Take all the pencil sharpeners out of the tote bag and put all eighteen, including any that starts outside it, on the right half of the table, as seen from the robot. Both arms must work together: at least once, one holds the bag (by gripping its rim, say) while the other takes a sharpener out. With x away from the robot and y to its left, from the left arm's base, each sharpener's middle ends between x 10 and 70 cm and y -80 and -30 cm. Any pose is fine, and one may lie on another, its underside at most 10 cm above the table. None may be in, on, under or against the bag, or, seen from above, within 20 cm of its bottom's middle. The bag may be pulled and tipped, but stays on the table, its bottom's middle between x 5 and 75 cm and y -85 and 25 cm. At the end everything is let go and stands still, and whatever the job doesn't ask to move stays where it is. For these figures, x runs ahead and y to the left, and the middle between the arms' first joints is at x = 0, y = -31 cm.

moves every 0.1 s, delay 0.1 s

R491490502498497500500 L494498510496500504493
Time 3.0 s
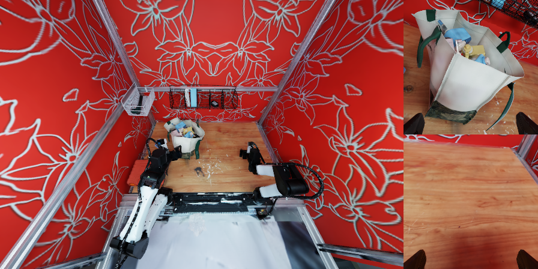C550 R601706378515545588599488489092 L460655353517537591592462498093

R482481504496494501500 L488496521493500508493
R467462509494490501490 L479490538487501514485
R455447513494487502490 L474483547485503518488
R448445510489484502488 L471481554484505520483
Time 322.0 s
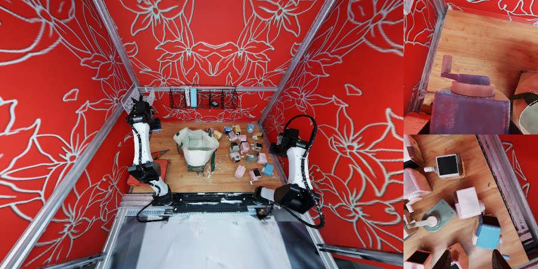C550 R626667349517591537592499460041 L429638385491581557598498518058

L573510497492521500490
L573510499495522501490
L572505498498522501490
L572503496500522501490
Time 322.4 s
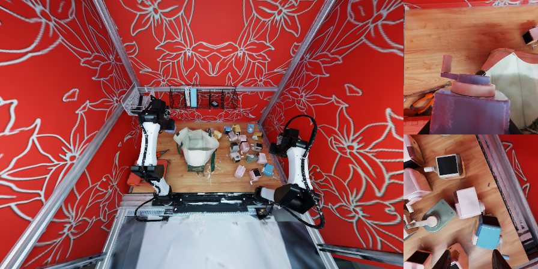C550 R626667349517591537592499460041 L451638382504585553600498495058

L571503490501522501490
L571502486501522501490
L569502479501522500490
L568501475502522500490
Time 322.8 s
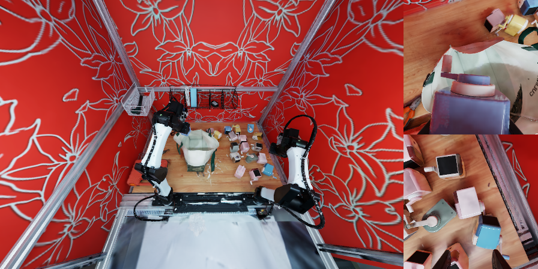C550 R626667349517591537592499460041 L477638376518585549595498468058

L565501468502522500490
L563499464502522499490
L559496458503522499490
L556495455503522498490
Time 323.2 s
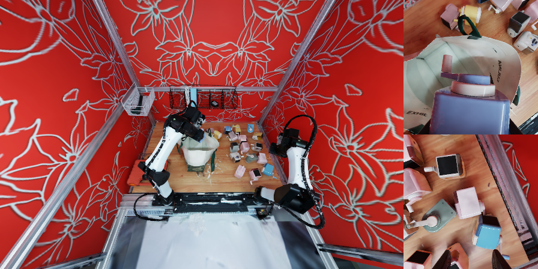C550 R626667349517591537592499460041 L502639362532586540580498440058

L553496450503523498490
L549497447502523498490
L546500444502522498490
L544501442502522498490
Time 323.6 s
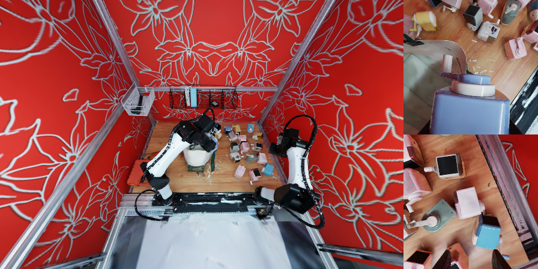C550 R626667349517591537592499460041 L520639343542586530560498420058

L543517449502520499490
L544530458502517499490
L541550478501511499490
L541559493501506498490
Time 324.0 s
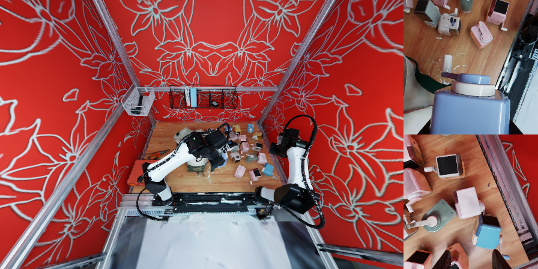C550 R626667349517591537592499460041 L530645325545588518540498409058

L539563506502502497490
L539561512503500494490
L538555514504500493490
L537554514503500493490
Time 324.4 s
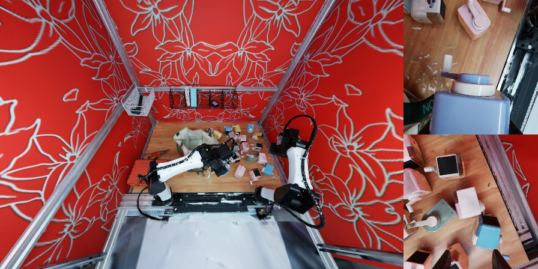C550 R626667349517591537592499460041 L536671322539591513535498406058

L534551514503499493490
L531552513503499493490
L526548512503499493490
L524544512503499493490
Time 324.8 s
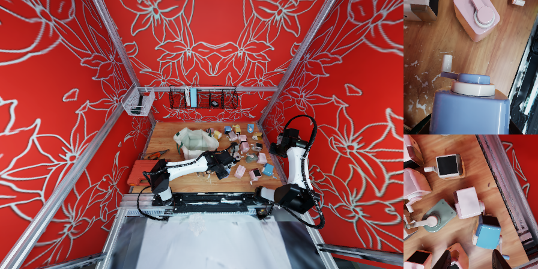C550 R626667349517591537592499460041 L541688324539591513535499406058

L521534511503499493490
L519527510503499494490
L516523508502499495490
L513524507502499496490
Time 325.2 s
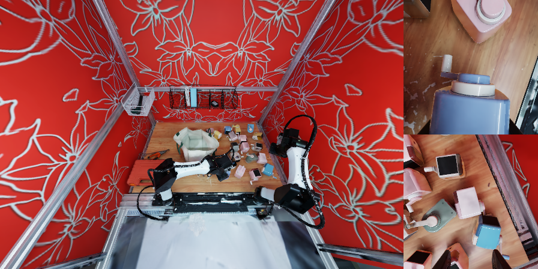C550 R626667349517591537592499460041 L544698325541590514535499406058

L510527505501499497490
L508529504
L508522504
L508514504
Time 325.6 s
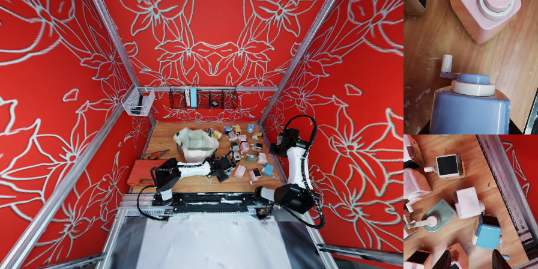C550 R626667349517591537592499460041 L545705325543589515535499406058

L508508504501499497490
L507507504
L504507503
L502506502
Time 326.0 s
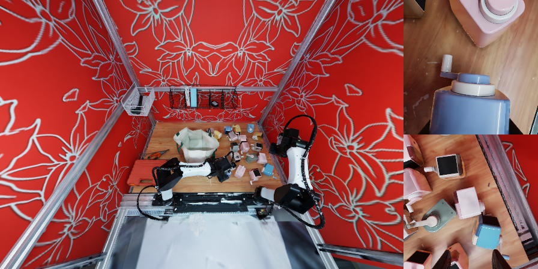C550 R626667349517591537592499460041 L546706326545588516535499407058

L500503501
hold
hold
hold
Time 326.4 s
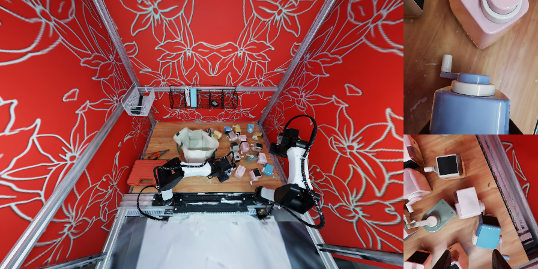C550 R626667349517591537592499460041 L547708326545588516536499407058

hold
L499503499
L499506499
L500505500500500501522
L501503500500500500522
L501501501501500500520
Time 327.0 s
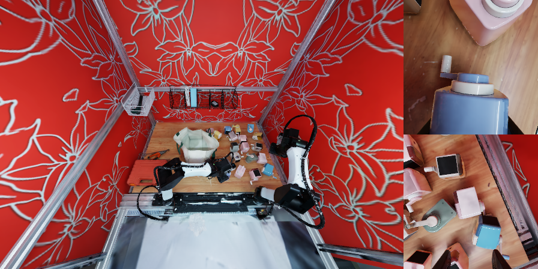C550 R626667349517591537592499460041 L547709326545588516536499407069

hold
L498502500
L497503499
L495490498
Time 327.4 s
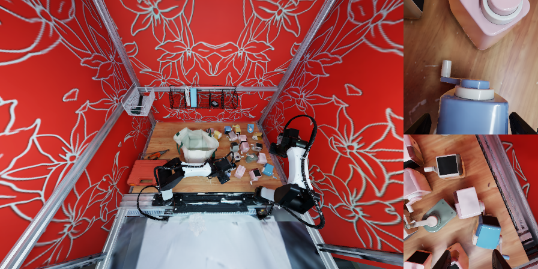C550 R626667349517591537592499460041 L547708326546587517536499407079

L492476497
L491456496
L493434496500501500500
L494417495
